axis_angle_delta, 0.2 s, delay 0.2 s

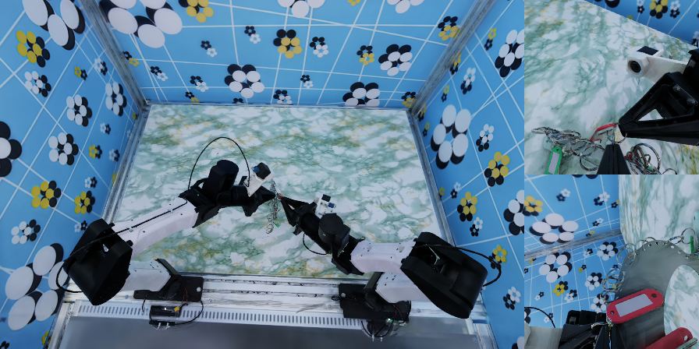R 240 -34 141, 71 69 -14, -26 8 -96, 2. L 249 9 158, 26 -84 -47, -90 -39 20, 1. Camera -115 12 918, 50 3 -87, 5 -100 -1

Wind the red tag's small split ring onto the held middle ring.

right position: 0.2 -0.3 0.9; rotation: 0.74 -0.58 -0.34 2.3; gripper: 0.0
left position: 0.3 -0.1 0.3; rotation: -0.22 -0.97 0.11 1.1; gripper: 0.0
